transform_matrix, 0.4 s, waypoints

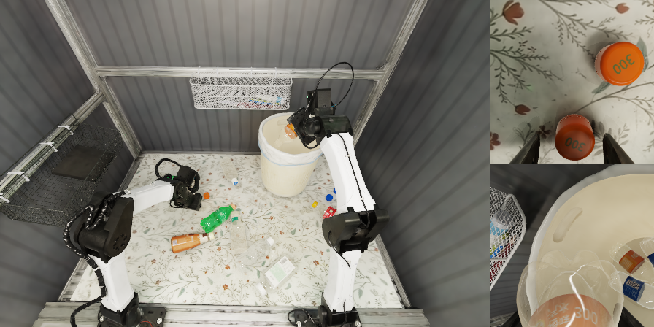R 545 -238 352, 79 10 -60, -43 -61 -67, 59. L 412 186 21, 30 -9 -95, -20 -98 2, 47. Camera -62 -59 809, 68 2 -74, 2 -100 -1
right matrix: 0.434 -0.429 0.792 0.545 -0.789 -0.606 0.104 -0.238 0.435 -0.670 -0.602 0.352; gripper: 0.059
left matrix: 0.932 -0.204 0.301 0.412 -0.187 -0.979 -0.086 0.186 0.312 0.025 -0.950 0.021; gripper: 0.047

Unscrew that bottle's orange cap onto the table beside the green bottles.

right matrix: 0.529 -0.277 0.802 0.572 -0.559 -0.825 0.084 -0.243 0.638 -0.493 -0.591 0.336; gripper: 0.019
left matrix: 0.929 -0.202 0.310 0.405 -0.182 -0.979 -0.091 0.188 0.322 0.028 -0.946 0.092; gripper: 0.048
